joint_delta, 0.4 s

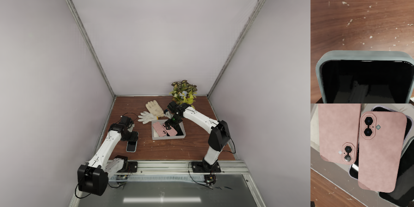R joints 36 102 89 -68 -9 1, 275 -62 138, 1 21 -98, 60 -78 -17, 91. L joints -10 60 47 -68 10 -6, 174 247 119, 13 -19 -97, -10 -98 17, 74. Camera -132 59 893, 65 1 -76, 0 -100 -1

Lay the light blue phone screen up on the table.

R515567566408593560499 L483538421511402436482
